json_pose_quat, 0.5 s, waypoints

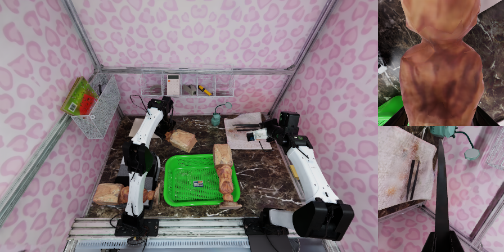R 395 -315 277, 81 9 -57, 52 31 79, 15. L 436 178 165, 10 -4 -99, 84 -52 11, 70. Camera -119 52 889, 65 0 -76, -1 -100 -1
{"right": {"position": [0.395, -0.315, 0.277], "rotation": [0.350, 0.502, 0.731, 0.302], "gripper": 0.015}, "left": {"position": [0.436, 0.178, 0.165], "rotation": [0.042, 0.872, 0.486, 0.035], "gripper": 0.070}}

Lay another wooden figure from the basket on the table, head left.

{"right": {"position": [0.395, -0.316, 0.277], "rotation": [0.349, 0.500, 0.732, 0.303], "gripper": 0.000}, "left": {"position": [0.466, 0.208, 0.135], "rotation": [0.026, 0.790, 0.611, 0.048], "gripper": 0.029}}
